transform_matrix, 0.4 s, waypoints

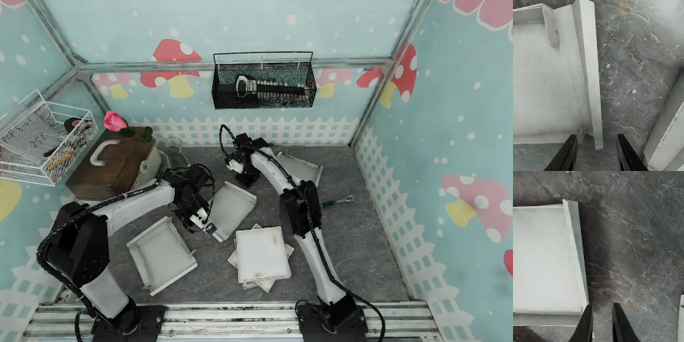R 453 -41 73, 12 15 -98, 79 -61 0, 17. L 302 135 67, 5 -6 -100, -71 70 -8, 34. Camera -53 -79 796, 62 0 -78, 0 -100 0
right matrix: 0.602 0.790 0.115 0.453 0.775 -0.613 0.152 -0.041 0.191 -0.002 -0.982 0.073; gripper: 0.017
left matrix: -0.699 -0.713 0.054 0.302 -0.715 0.697 -0.058 0.135 0.004 -0.079 -0.997 0.067; gripper: 0.034

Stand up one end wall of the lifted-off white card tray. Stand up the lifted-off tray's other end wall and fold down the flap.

right matrix: 0.596 0.793 0.123 0.453 0.778 -0.609 0.156 -0.040 0.198 0.002 -0.980 0.075
left matrix: -0.694 -0.718 0.053 0.301 -0.720 0.691 -0.057 0.134 0.004 -0.077 -0.997 0.066; gripper: 0.035
